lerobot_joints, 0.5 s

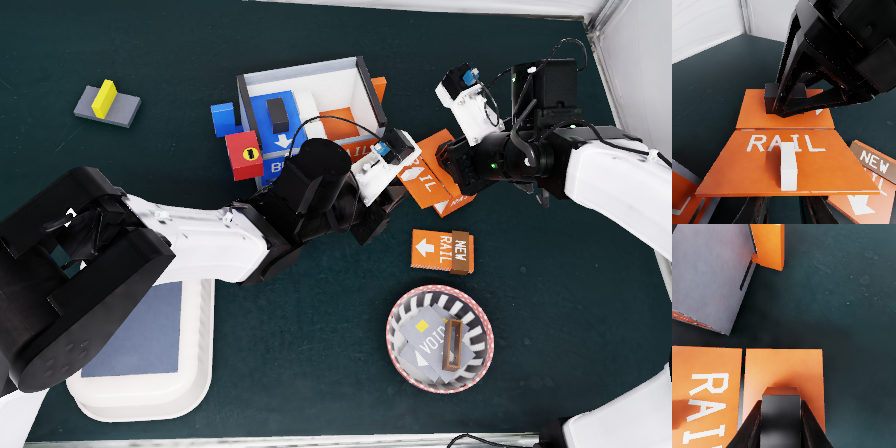R joints 4 97 58 -18 -15 -21, 406 -235 83, 51 28 -81, 49 -87 0, 22. L joints -49 127 71 35 11 5, 364 -156 77, 46 -81 -36, -87 -49 -1, 20. Camera 1 2 714, 43 -10 -90, -5 -99 9
{"right_j1.pos": 3.6, "right_j2.pos": 96.5, "right_j3.pos": 57.6, "right_j4.pos": -17.6, "right_j5.pos": -14.6, "right_j6.pos": -21.3, "right_grip.pos": 25, "left_j1.pos": -49.0, "left_j2.pos": 127.0, "left_j3.pos": 70.6, "left_j4.pos": 35.2, "left_j5.pos": 11.1, "left_j6.pos": 5.0, "left_grip.pos": 23}

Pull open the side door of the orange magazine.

{"right_j1.pos": 3.6, "right_j2.pos": 96.5, "right_j3.pos": 57.6, "right_j4.pos": -17.6, "right_j5.pos": -14.6, "right_j6.pos": -21.3, "right_grip.pos": 0, "left_j1.pos": -49.0, "left_j2.pos": 126.5, "left_j3.pos": 71.1, "left_j4.pos": 34.9, "left_j5.pos": 11.1, "left_j6.pos": 4.6, "left_grip.pos": 22}
